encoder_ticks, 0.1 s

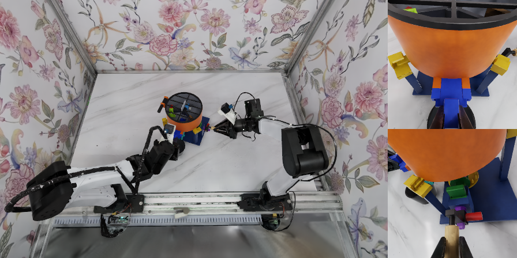R joints 9 94 46 -11 -57 -34, 303 -109 101, 13 88 -46, 90 -30 -31, 14. L joints -60 66 24 9 -34 -21, 240 79 126, 83 -32 -46, -35 -94 2, 14. Camera -159 4 903, 50 -1 -87, -1 -100 0
2154,3116,2569,1926,1398,1661,14,1366,2801,2324,2153,1664,1809,14

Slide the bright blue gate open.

2151,3120,2574,1929,1405,1657,0,1367,2803,2328,2138,1670,1808,11
